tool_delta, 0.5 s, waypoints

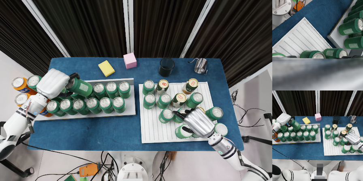R 195 647 119, -60 80 8, -58 -50 64, 85, tips -28 78 137, -35 147 143, -42 84 99, -60 84 95, -65 80 62. L -266 576 258, 45 87 19, 48 -42 77, 61, tips 18 84 133, 32 135 144, 34 83 89, 46 79 72, 62 74 65. Camera 861, 0 93 38, 100 0 0

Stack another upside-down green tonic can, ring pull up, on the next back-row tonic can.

R485447505528476496508i500500500r500500500 L553495494527526500453t500500500i500500500
